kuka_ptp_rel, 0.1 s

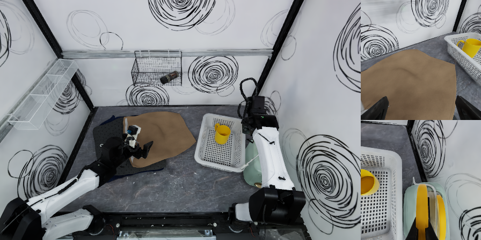R joints -8 80 84 -58 24 -4, 337 -416 278, 48 -47 -74, -30 -88 37, 5. L joints -30 65 33 13 2 1, 326 112 211, 80 -50 -33, -53 -85 0, 89. Camera -124 -61 881, 65 -1 -76, -2 -100 0

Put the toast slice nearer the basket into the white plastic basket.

R: PTP_REL {A1 4.92, A2 -0.85, A3 -4.36, A4 2.76, A5 2.52, A6 2.30}
R: GRIP(0.0)
L: GRIP(89.8)
